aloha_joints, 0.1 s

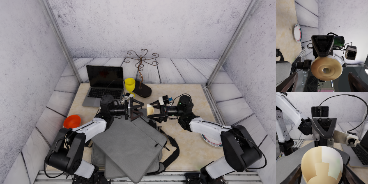R joints 26 89 46 42 -65 0, 280 -4 263, 0 100 -1, 100 0 -2, 64. L joints -19 86 44 41 68 -90, 289 42 264, 5 -100 -1, 2 -1 100, 84. Camera -128 63 876, 66 0 -75, 0 -100 1
[-0.330, 1.502, 0.761, 0.720, 1.193, -1.574, 0.93, 0.448, 1.552, 0.802, 0.732, -1.133, 0.006, 0.71]

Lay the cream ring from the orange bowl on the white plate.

[-0.223, 1.440, 0.739, 0.654, 1.333, -1.537, 0.94, 0.443, 1.540, 0.792, 0.714, -1.138, 0.002, 0.57]
